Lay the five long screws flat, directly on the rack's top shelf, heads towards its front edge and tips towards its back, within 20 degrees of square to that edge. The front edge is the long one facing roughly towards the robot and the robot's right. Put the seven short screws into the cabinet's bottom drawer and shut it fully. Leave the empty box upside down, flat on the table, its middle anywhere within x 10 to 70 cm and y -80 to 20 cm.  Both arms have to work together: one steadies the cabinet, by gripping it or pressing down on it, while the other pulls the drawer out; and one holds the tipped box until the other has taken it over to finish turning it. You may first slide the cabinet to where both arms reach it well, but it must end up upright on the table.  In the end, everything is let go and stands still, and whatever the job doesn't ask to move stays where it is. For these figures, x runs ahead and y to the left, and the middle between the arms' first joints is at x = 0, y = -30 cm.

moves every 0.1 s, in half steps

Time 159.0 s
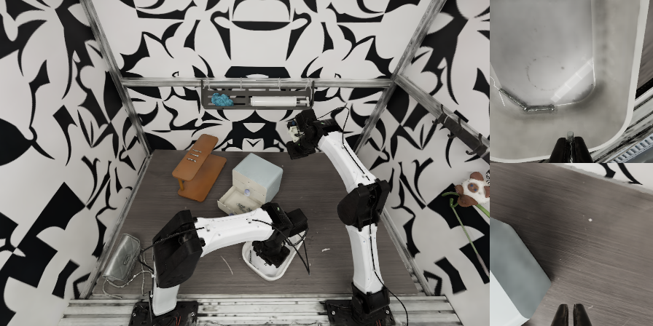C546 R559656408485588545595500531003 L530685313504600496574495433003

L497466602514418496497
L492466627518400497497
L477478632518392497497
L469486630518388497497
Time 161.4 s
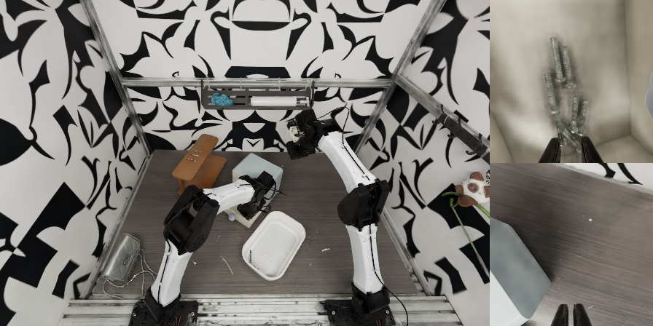C546 R559656408485588545595500531003 L516699367499597525571483568014

L491410499
L489390498505498499500
L489404498507498500500
L490428497507498500500
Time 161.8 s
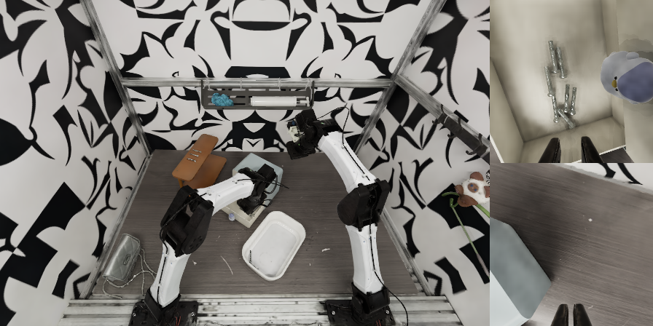C546 R559656408485588545595500531003 L516690367499596526571482568014

L489456496
L489470498
L493470500
L495468501
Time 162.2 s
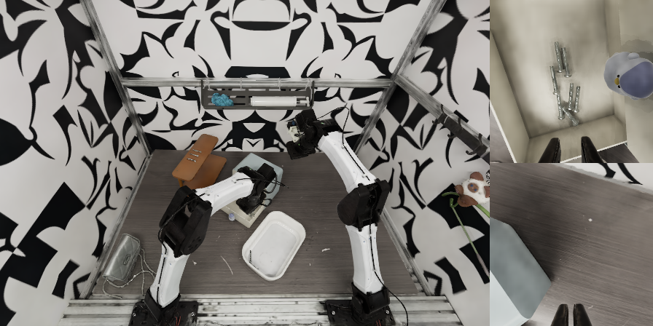C546 R559656408485588545595500531003 L515689367498597526571484568014

L496468502
L499472506
L501482505
L501496503
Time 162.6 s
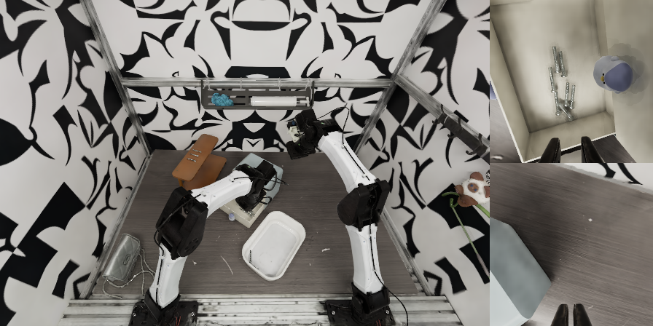C546 R559656408485588545595500531003 L515684367499596528571481568014

L500504500
L500504500
L500504500
L500504500
L501504498
L501504498
L501504498
L500504500
L500504500
L500504500
L500504500
L500504500
L501504498
L501504498
L498504499
L506494473493512508500
L513482450491522516500
L520480405483544529500
